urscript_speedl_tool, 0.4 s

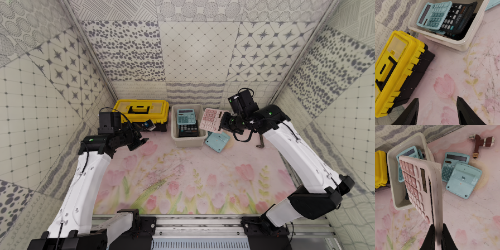R 172 490 402, -21 81 55, 92 36 -18, 10. L -204 525 370, 32 70 64, 50 45 -74, 50. Camera 799, 0 77 63, 100 0 0

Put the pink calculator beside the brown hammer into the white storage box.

speedl(in_tool([-0.111, -0.136, 0.107, 0.02, 0.00, 1.14]), a=5) # right
rq_move(255) # right
speedl(in_tool([0.000, 0.000, 0.000, 0.00, 0.00, 0.00]), a=5) # left
rq_move(118) # left
